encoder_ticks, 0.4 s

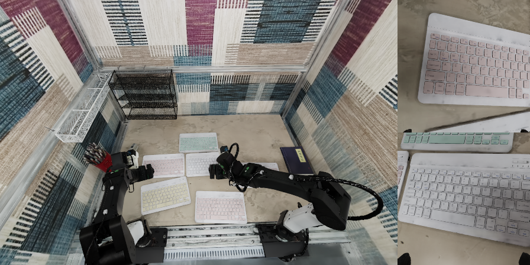R joints 51 84 50 -17 15 39, 274 -46 108, 55 29 -78, 17 -96 -23, 93. L joints 18 65 39 -37 19 3, 265 331 103, 50 -18 -85, 10 -96 26, 93. Camera -114 66 884, 63 -2 -78, -3 -100 0
2623,3008,2615,1850,2214,2490,93,2251,2783,2488,1630,2266,2083,93

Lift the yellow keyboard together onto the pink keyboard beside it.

2699,3228,2915,1610,2009,2600,93,2345,2816,2548,1339,2326,2217,93
